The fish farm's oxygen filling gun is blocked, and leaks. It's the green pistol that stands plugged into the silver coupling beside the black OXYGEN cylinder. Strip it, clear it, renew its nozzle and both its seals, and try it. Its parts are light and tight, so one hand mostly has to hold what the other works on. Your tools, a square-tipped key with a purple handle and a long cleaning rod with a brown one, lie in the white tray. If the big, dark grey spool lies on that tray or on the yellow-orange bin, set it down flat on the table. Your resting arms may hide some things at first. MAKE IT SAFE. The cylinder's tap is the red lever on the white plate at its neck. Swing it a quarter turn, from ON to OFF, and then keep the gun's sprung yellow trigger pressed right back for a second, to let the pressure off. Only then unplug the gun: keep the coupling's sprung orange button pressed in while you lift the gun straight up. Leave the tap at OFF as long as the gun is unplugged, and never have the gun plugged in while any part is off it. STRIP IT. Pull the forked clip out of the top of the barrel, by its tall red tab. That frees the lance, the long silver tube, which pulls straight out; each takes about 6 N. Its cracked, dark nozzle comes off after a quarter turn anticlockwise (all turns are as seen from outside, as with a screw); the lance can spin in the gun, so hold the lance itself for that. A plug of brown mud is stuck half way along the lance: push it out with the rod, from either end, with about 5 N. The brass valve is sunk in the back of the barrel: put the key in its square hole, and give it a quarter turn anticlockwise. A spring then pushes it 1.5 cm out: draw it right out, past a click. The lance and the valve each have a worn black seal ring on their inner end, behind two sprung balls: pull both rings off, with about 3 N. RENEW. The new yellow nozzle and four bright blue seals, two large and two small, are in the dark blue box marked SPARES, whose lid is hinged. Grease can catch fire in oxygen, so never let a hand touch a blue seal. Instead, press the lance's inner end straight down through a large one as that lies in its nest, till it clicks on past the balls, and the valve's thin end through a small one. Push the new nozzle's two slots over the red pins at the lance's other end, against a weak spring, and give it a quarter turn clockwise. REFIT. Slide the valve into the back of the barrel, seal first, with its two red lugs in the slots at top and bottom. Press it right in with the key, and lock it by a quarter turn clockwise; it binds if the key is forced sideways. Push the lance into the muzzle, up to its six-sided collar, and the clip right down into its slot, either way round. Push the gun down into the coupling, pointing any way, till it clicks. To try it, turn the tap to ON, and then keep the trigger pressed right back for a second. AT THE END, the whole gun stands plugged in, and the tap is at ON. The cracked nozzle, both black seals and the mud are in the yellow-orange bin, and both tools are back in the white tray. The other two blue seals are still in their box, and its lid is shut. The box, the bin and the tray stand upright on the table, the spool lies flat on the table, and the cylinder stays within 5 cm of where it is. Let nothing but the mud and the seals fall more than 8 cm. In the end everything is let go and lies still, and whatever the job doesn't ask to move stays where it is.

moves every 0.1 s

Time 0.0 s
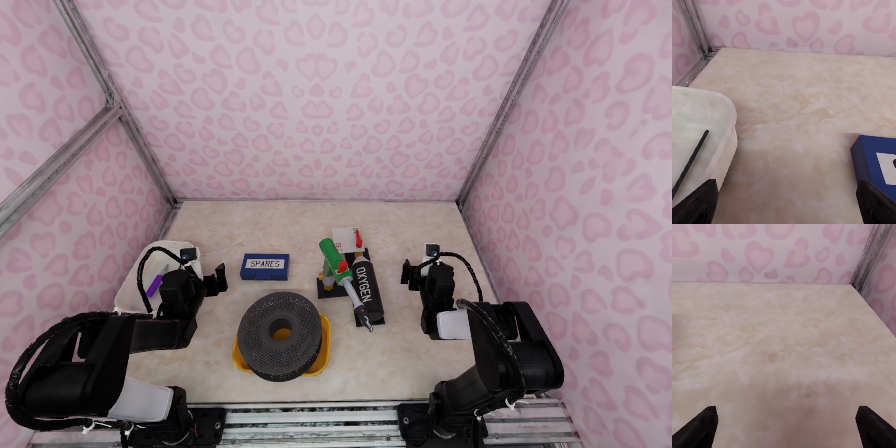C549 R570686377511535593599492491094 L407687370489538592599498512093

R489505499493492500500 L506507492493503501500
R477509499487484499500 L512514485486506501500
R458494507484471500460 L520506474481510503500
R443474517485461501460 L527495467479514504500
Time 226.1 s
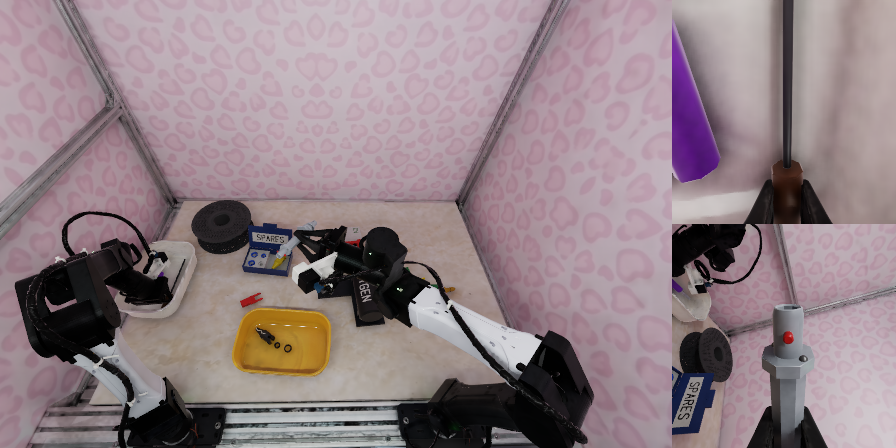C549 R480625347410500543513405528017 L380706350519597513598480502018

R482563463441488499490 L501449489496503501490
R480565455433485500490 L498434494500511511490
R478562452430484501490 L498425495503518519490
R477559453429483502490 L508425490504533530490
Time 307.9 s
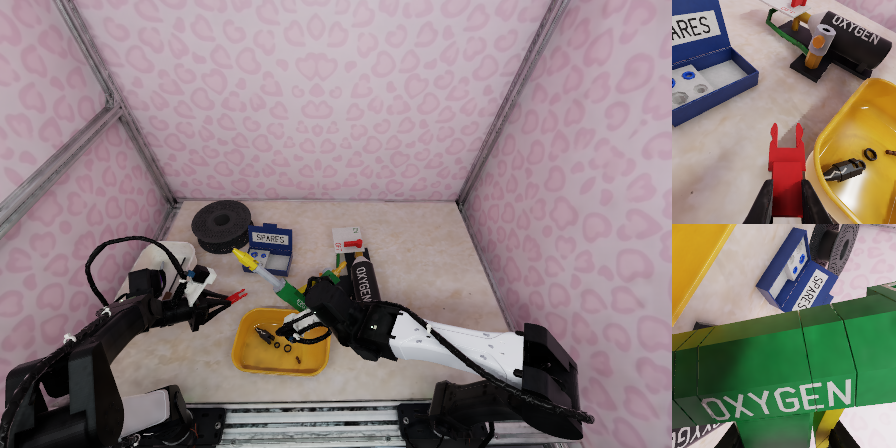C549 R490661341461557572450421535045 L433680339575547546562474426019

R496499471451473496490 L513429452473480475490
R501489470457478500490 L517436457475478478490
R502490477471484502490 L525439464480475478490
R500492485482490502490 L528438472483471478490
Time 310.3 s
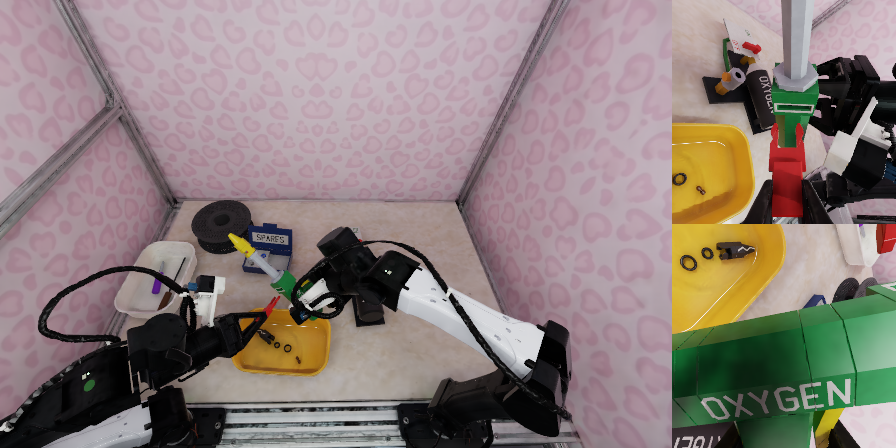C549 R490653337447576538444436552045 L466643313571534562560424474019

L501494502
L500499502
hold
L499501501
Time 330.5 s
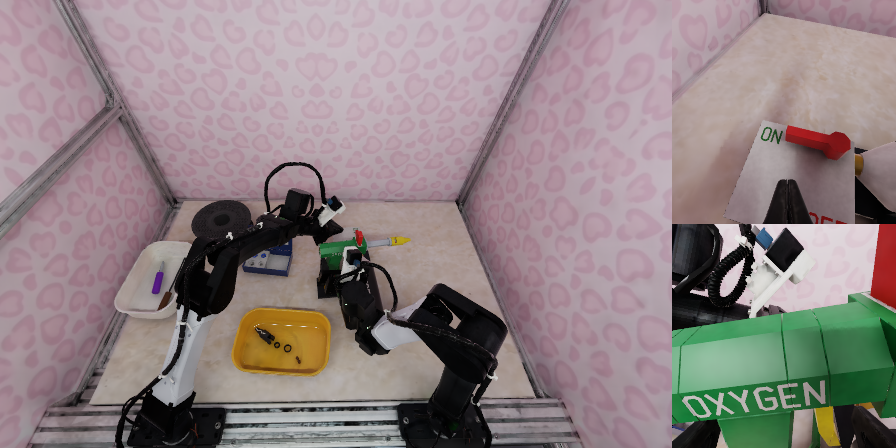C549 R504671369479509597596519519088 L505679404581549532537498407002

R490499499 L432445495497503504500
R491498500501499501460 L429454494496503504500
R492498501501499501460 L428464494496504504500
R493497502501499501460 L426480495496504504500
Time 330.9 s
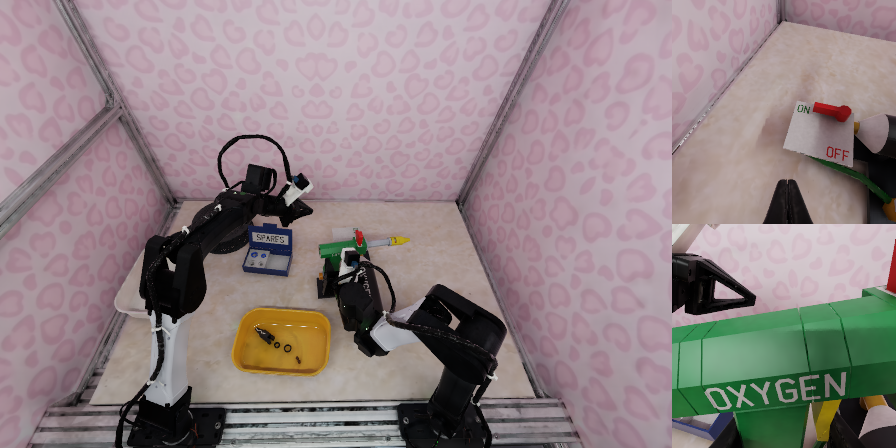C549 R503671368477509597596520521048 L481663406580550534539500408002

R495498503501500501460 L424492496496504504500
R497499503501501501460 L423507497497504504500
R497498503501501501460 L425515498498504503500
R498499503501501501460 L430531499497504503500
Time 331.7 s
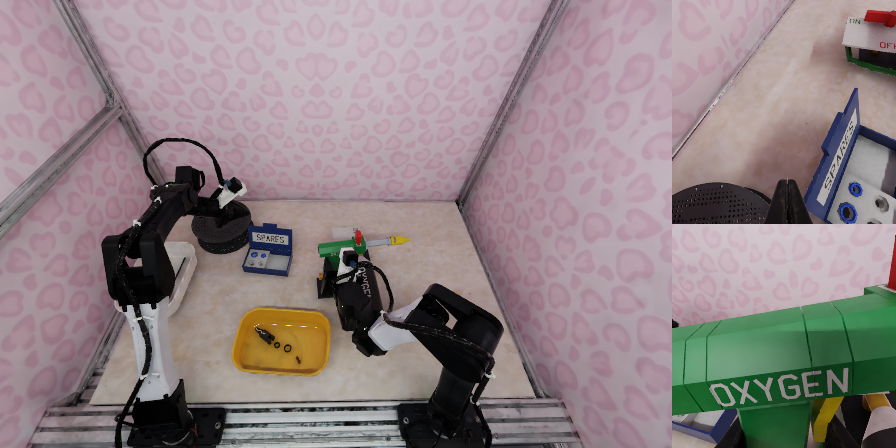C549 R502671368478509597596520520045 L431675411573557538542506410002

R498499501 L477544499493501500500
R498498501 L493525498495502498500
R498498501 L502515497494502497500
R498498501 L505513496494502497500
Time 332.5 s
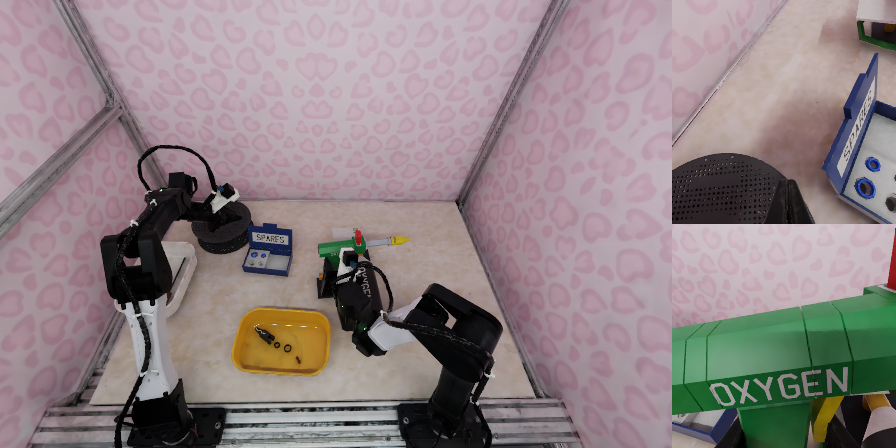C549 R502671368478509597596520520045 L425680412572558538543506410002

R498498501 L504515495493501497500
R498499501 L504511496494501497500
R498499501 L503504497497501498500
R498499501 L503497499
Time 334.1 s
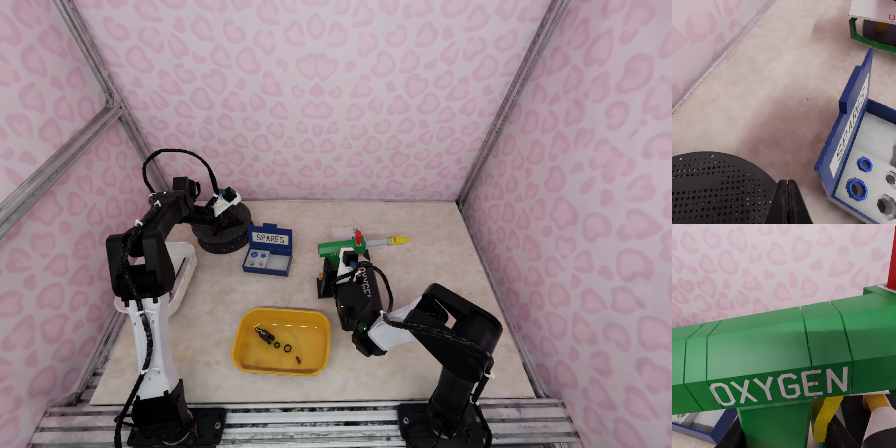C549 R502671368478509597596520520045 L427683410575557534541500409002

R498499501500499500514 L504500504501499501500
R498498501500499500509 L507502507
R498499501500499500540 L513509511502498501500
R497499498500498500533 L518515513
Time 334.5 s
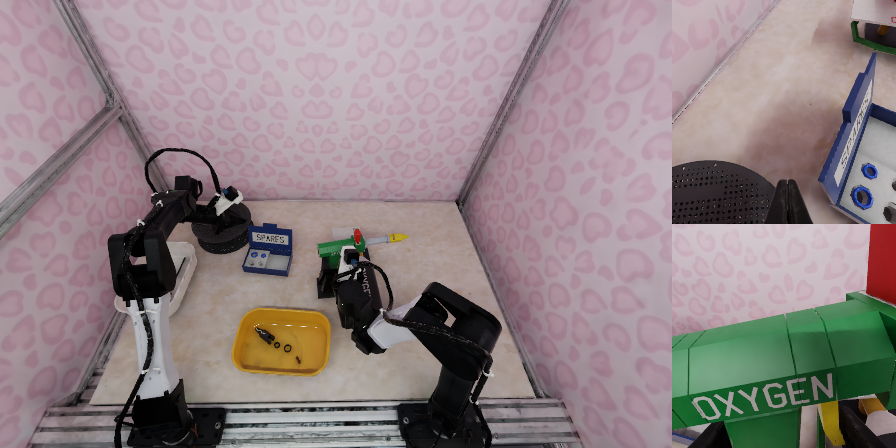C549 R503670370480508598596520518077 L429683412575556535541502409002

R497500496500497500520 L521520512
R499502496 L521523511
R504502496 L513524507497498502500
R509502497 L506524504496497503500
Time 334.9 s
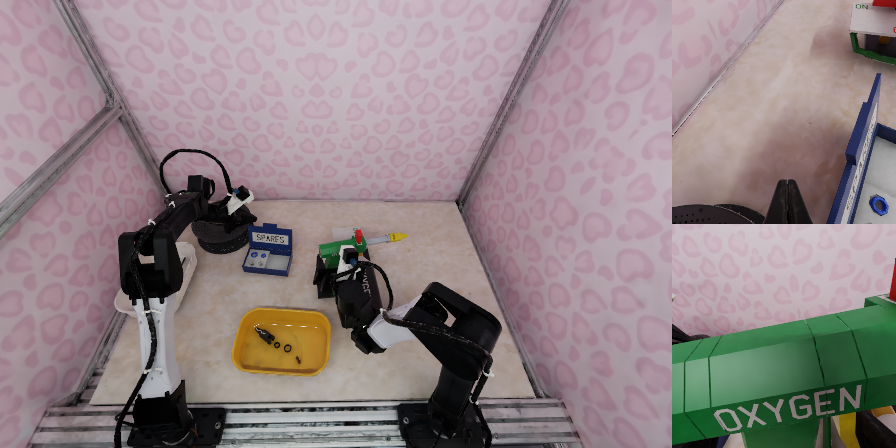C549 R502670370477508597596521521088 L437683414576554535539504408002

R515504490499502498500 L498521494495497505500
R519503483498504498500 L495517484494497507500
R522498472499505498500 L493511474494497509500
R522495463499506499500 L493496469497497510500
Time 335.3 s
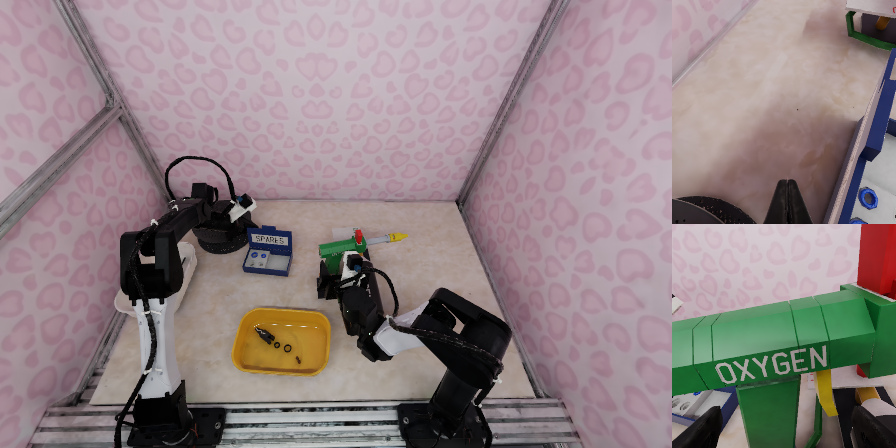C549 R505670364477509597596520521088 L437690409574559531540498408002

R521496458498505499500 L493485468500497511500
R521499459498505498500 L493485469502497511500
R519502468498505498500 L494495470501498511500
R516505476498504497500 L496505469500498511500
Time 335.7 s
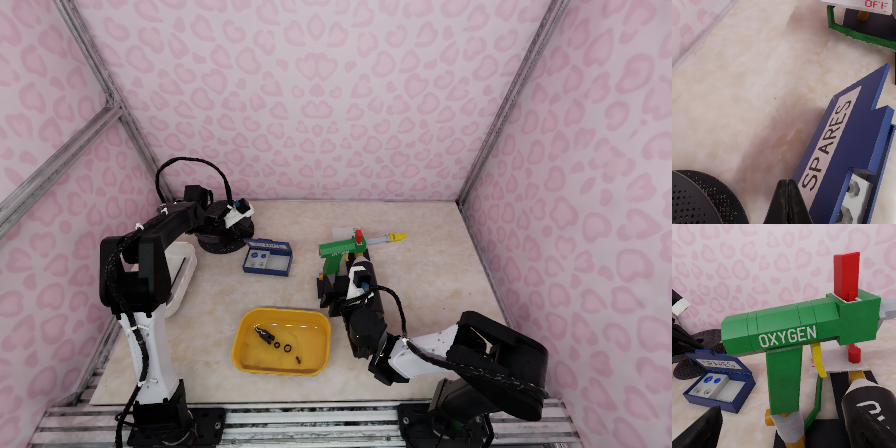C549 R507666351475506597595521523088 L436685398570564532541501409002

R512506487498504498500 L498514471499498510500
R509506494498503499500 L499518472499498510500
R508507498498503499500 L500522477500498510500
R508507499498503498500 L500525480500498511500
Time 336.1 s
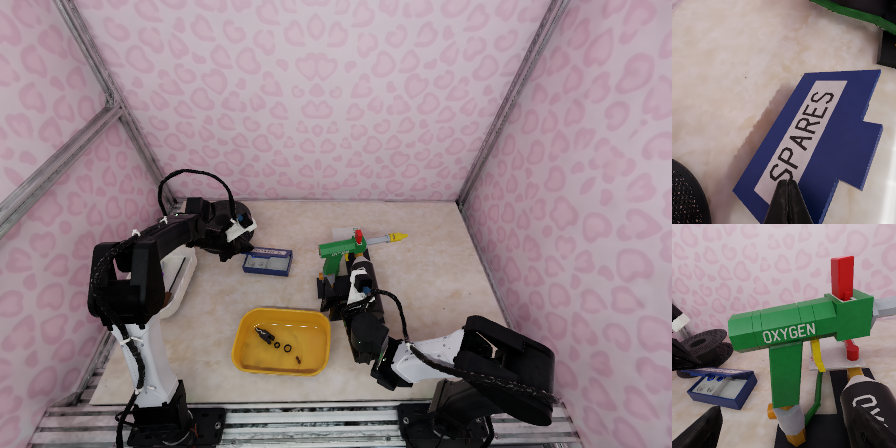C549 R507665349475506597595522523088 L437691388566569529541500409002

R508507499498503498500 L499524487500498510500
R508507499498503498500 L498523492500498509500
R508507499498503498500 L497519496500498507500
R508507499498503498500 L497519496500498506500
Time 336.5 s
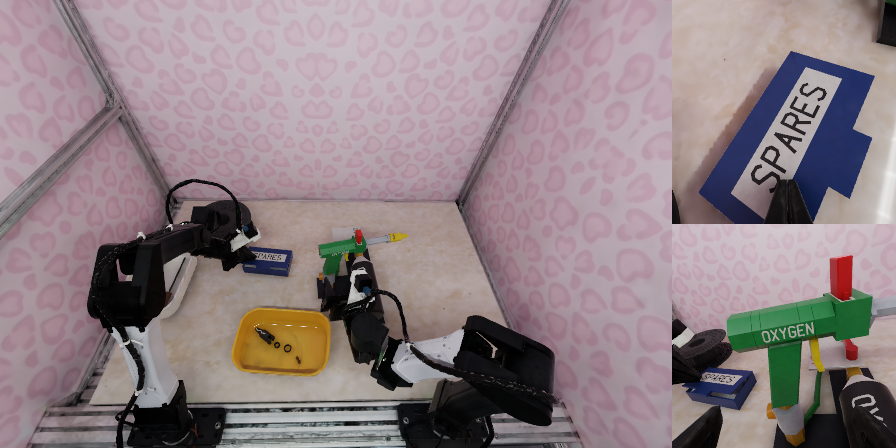C549 R507665349476506597595521522088 L438696384563573528540500408002

R508507499498502498500 L497515495499498505500
R506506499 L498513494497498504500
R504503499 L498509496497498504500
R502502500 L497508497498498504500
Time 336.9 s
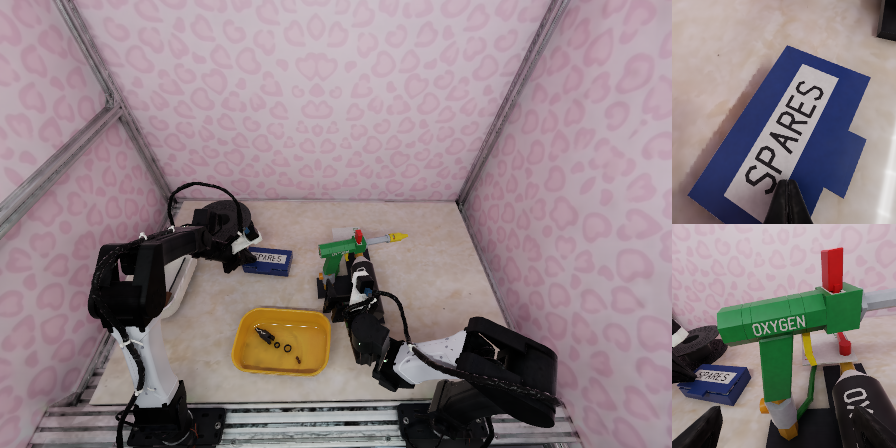C549 R509667349478508597596520520088 L439698383563573527540500408002

L497508497498498504500
L496508497498498504500
L496508497498498504500
L496508497498498504500
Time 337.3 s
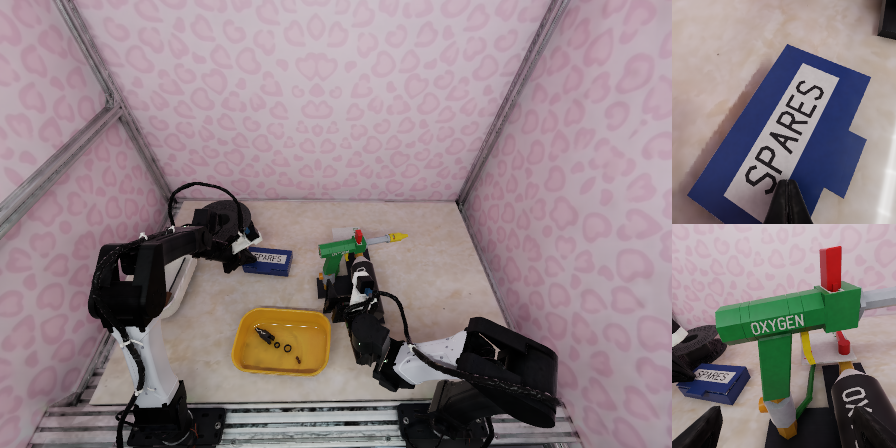C549 R509667349478508597596520520088 L439698383562574527540500408002

L497508497498498503500
L498506498498498502500
L498503499
L498503499
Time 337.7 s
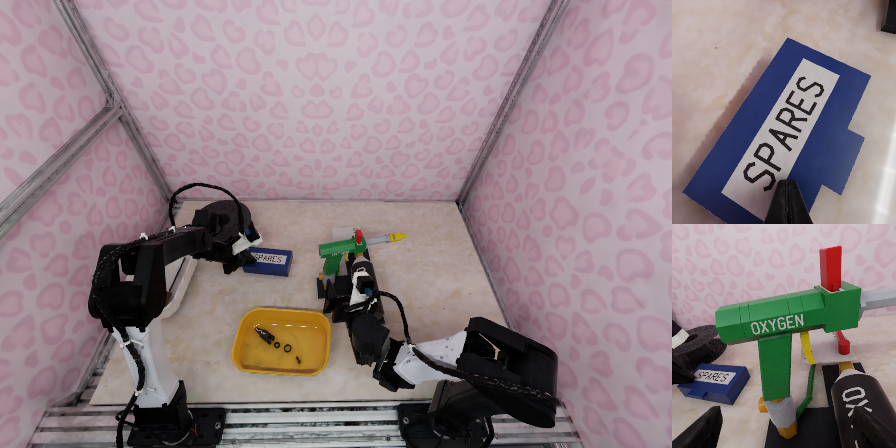C549 R509667349478508597596520520088 L438699383561575527541500409002

L498503499
L498503499
L498503499
L498503499
L498503498
L498503499
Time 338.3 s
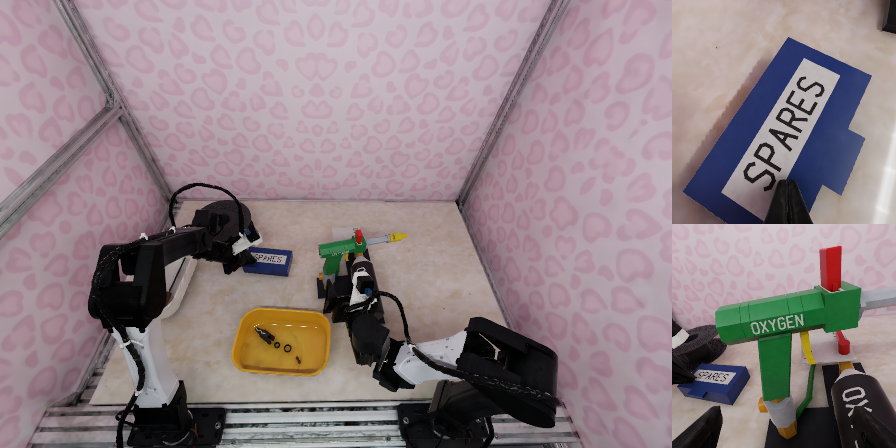C549 R509667349478508597596520520088 L438699383560575528541500409002

L498503499
L499503499
L499497499497500501500
L500490499494499501500
L505487510496498502500
L512485521499497501500
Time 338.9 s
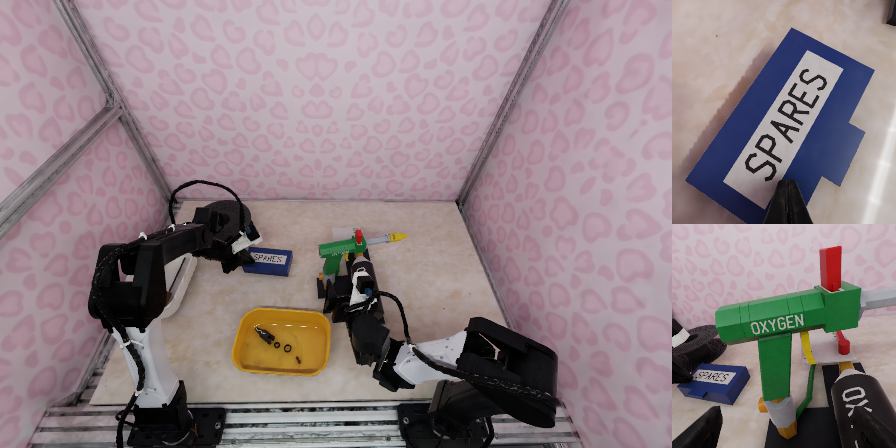C549 R509667349478508597596520520088 L437698383556578526543499410002

L527487533
L536493539501500496500
L537497538500501495500
L534497535499502494500
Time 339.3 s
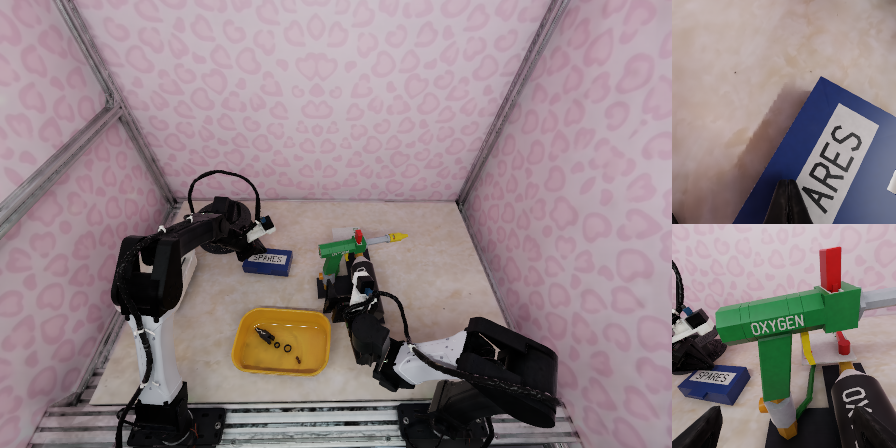C549 R509667349478508597596520520088 L446698394555579526544499410002

L524496538502502494500
L517495545505502494500
L511505535506502495500
L509514523505502495500
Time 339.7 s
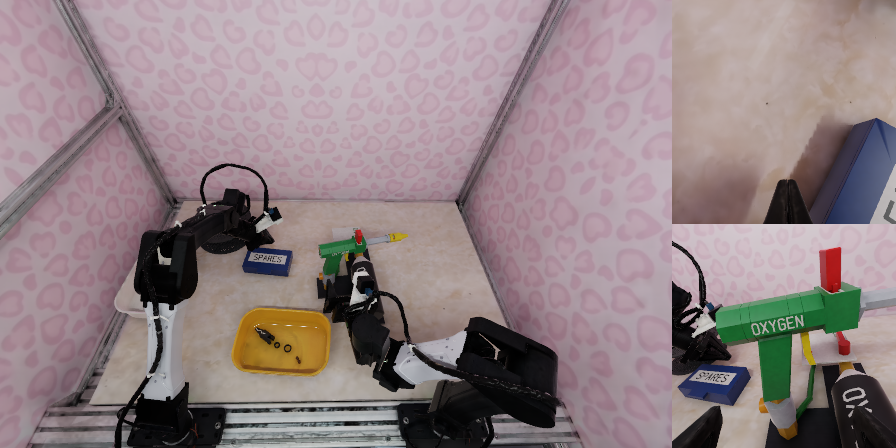C549 R509667349478508597596520520088 L449701404555579528544501410002

L508510510504502495500
L508502507505503495500
L507497501505503495500
L507495496504503495500
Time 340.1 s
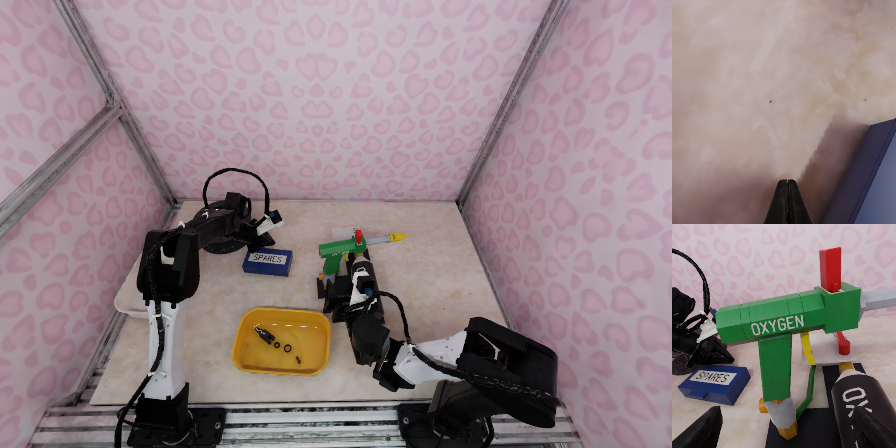C549 R509667349478508597596520520088 L449704406555578530544504410002

L506494489502503495500
L505495483500503495500
L505496479498503496500
L505497477497503496505
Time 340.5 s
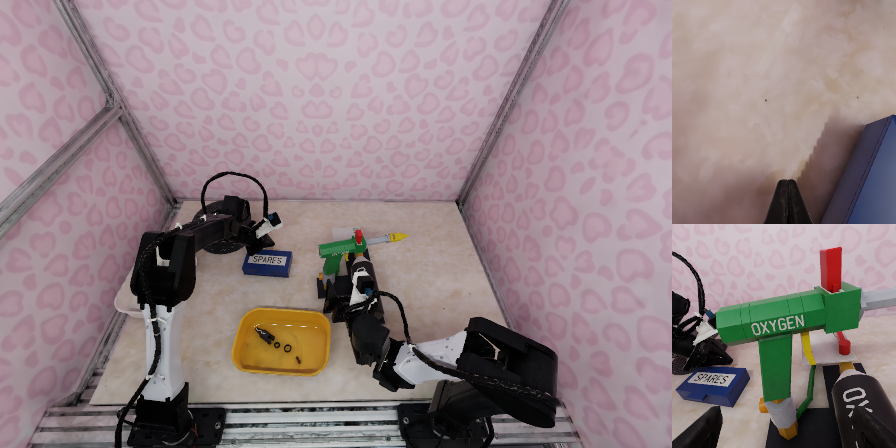C549 R509667349477508597596520520088 L449704403556576533544507410002

L505499479495503496505
L505502481494503496500
L505502482492503496500
L505502480490503496500
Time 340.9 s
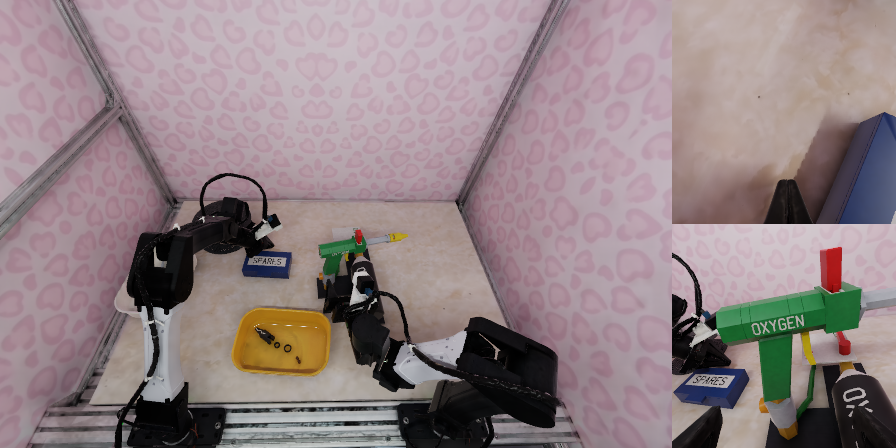C549 R509667349477508597596520521088 L449703402556576533544507410002

L505495487492503496500
L506486495494503496500
L507486496495503496500
L507488498498503496500
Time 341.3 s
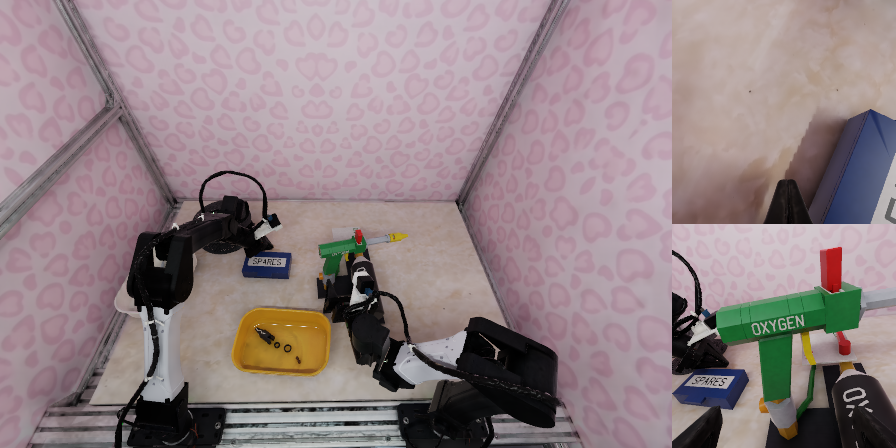C549 R509667349477508597596520521088 L449703400555578529544502410002

L507490501500503495500
L507490503501503495500
L507489503501503495500
L508490503501503495500
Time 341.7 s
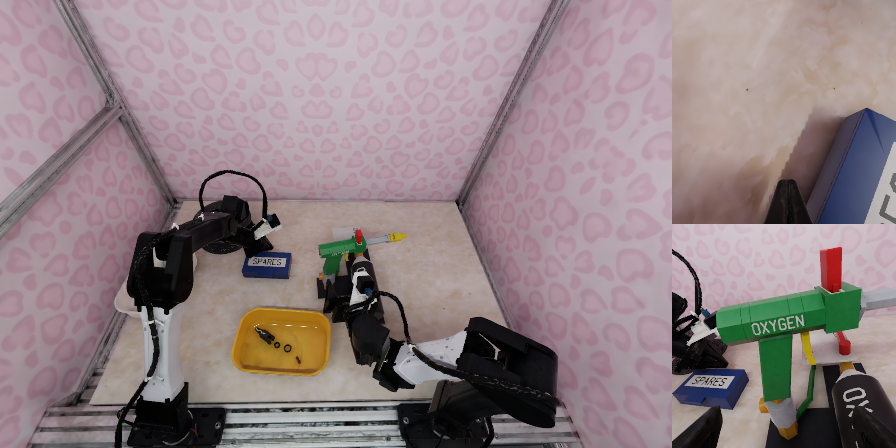C549 R509667349477508597596520521088 L449702399555579528544501410002

L508490504502503495500
L507492504502502495500
L505495502501502496500
L504498502
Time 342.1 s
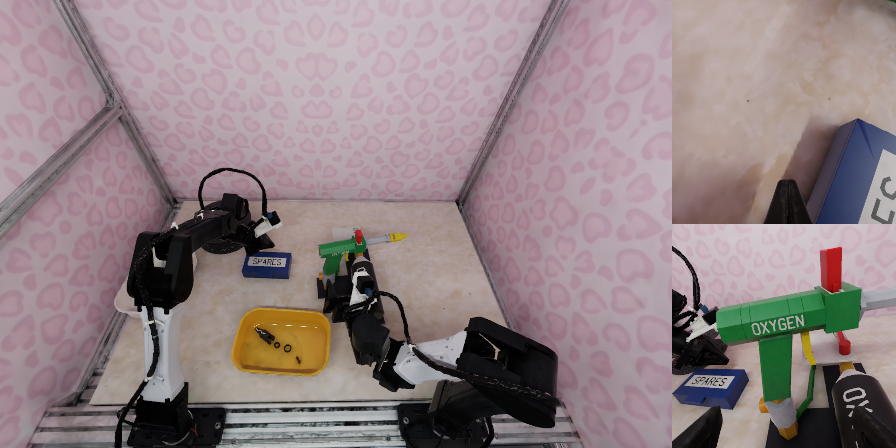C549 R509667349477508597596520521088 L450700400559576527543500410002

L502499502
hold
hold
hold
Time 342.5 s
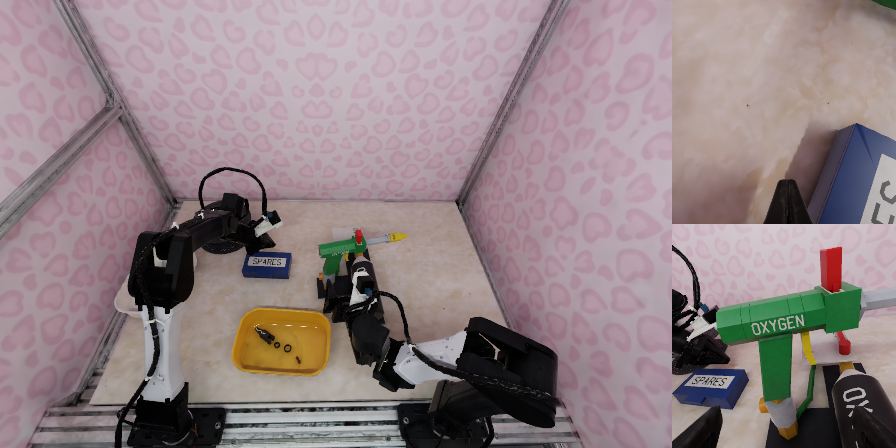C549 R509667349477508597596520521088 L451700400560576527542499409002

hold
L498489501501497501500
L497477503500495502500
L494467502502485502540
L491458502505476502540
L487449479506460502540
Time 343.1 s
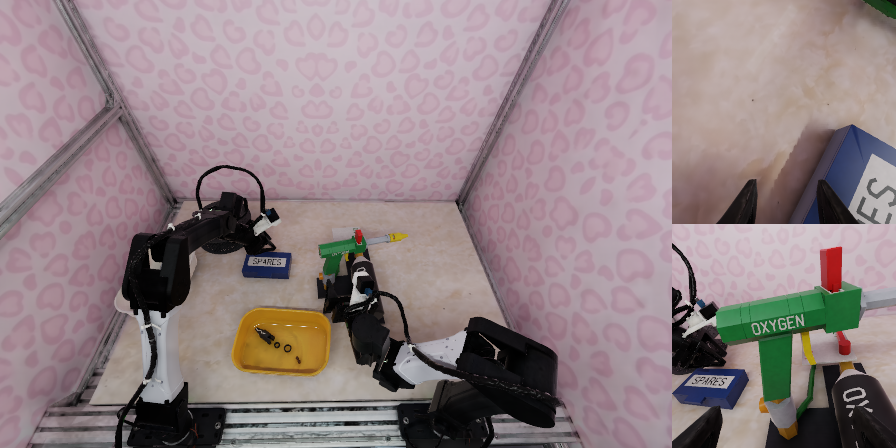C549 R509667349477508597596520521088 L450696398555577532553498415046

L485443462506448502540
L488446452504447501537
L490450457504450500518
L492466476504466499505
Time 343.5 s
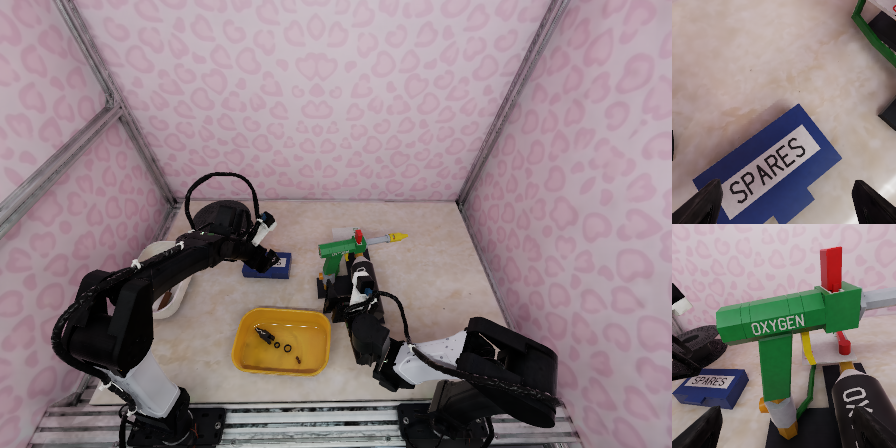C549 R509667349477508597596520521088 L452681379537578550581499441087

L492484487503481499500
L491495498502489500500
L489499500502492501500
L490495502503493502500
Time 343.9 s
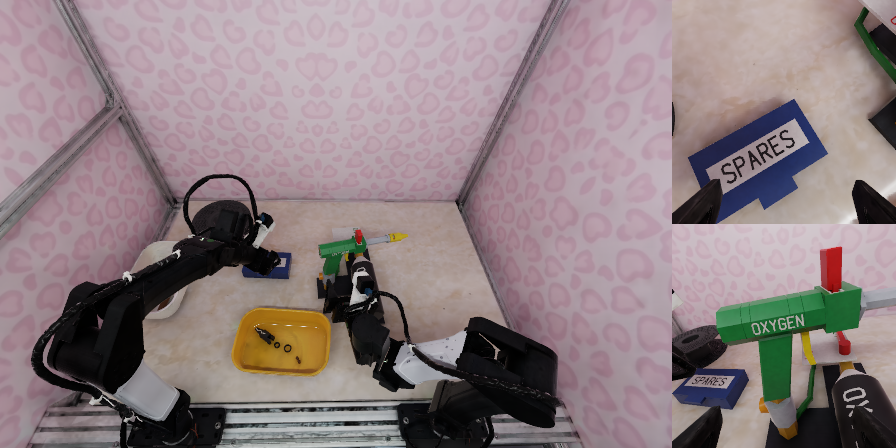C549 R509667349477508597596520521088 L452680376534578552585497448088

L491495503504494502500
L491495503504495502500
L492495502504495502500
L493493502504496501500
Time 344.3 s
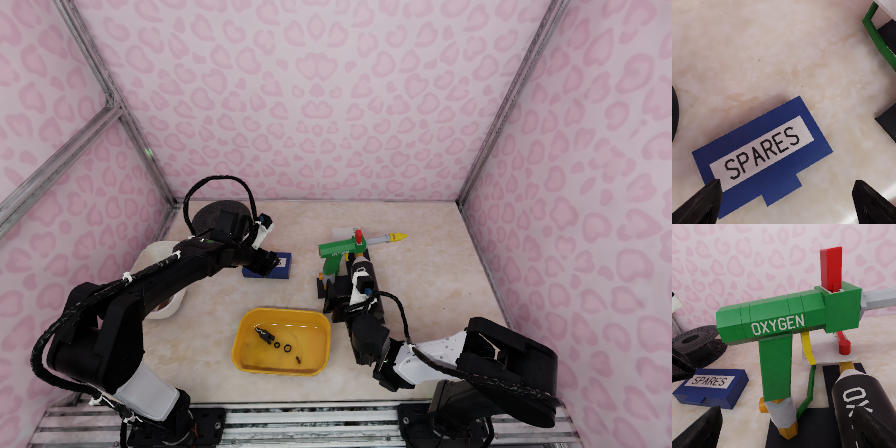C549 R509667349477508597596520521088 L451681376532579553587499450088

L495492503504497500500
L498492504503498500500
L499496503
hold
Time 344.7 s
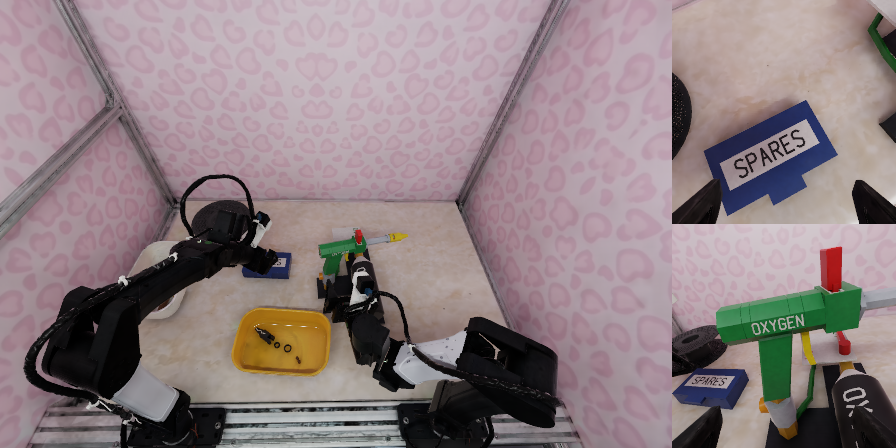C549 R509667349477508597596520521088 L450679377530577556588501452088

hold
hold
hold
hold
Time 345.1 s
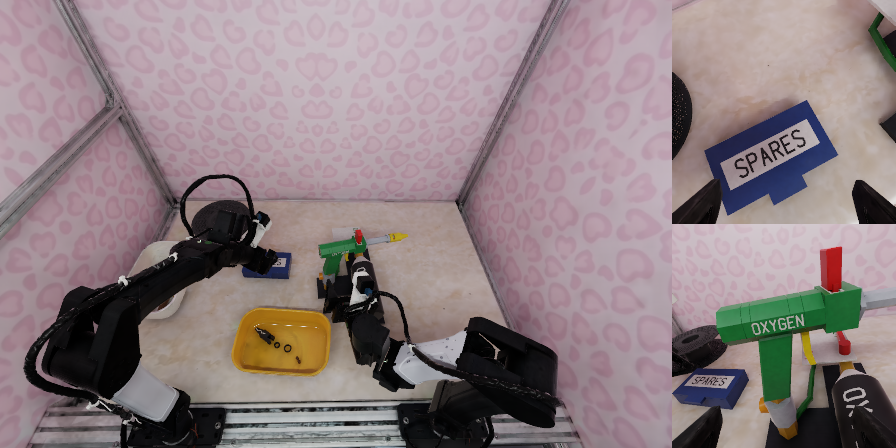C549 R509667349477508597596520521088 L450679377530577556588501452088

hold
hold
hold
hold
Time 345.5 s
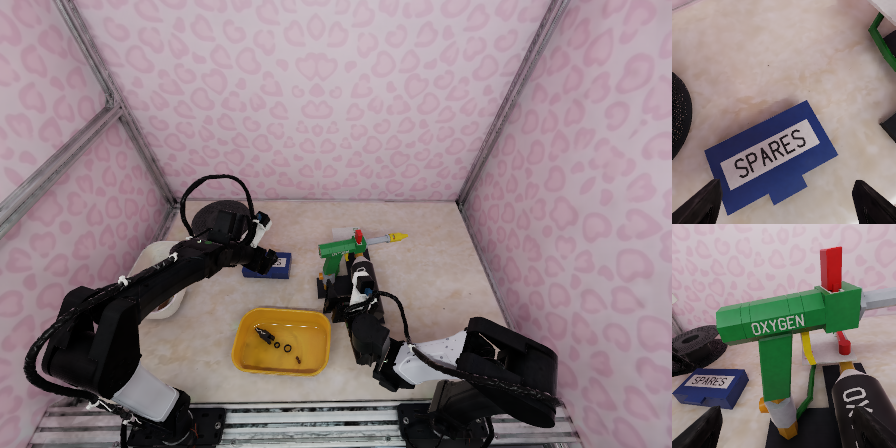C549 R509667349477508597596520521088 L450679377530577556588501452088

hold
hold
hold
hold
